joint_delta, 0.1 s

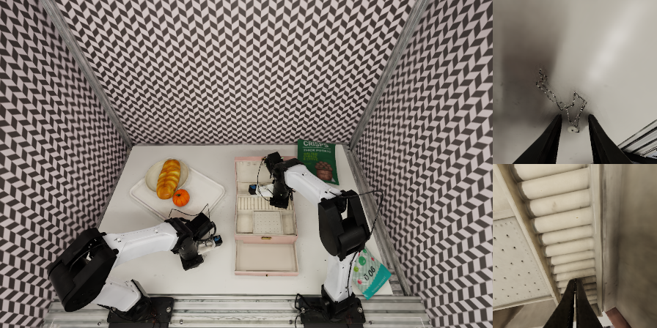R joints 23 110 85 -59 0 -57, 352 -154 84, 7 3 -100, 98 -18 7, 0. L joints -43 86 40 -44 -1 22, 157 158 13, 0 0 -100, -91 -42 0, 36. Camera -104 -41 894, 63 1 -78, 0 -100 -1

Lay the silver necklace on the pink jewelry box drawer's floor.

R497513488509499502500 L500514490524500500495
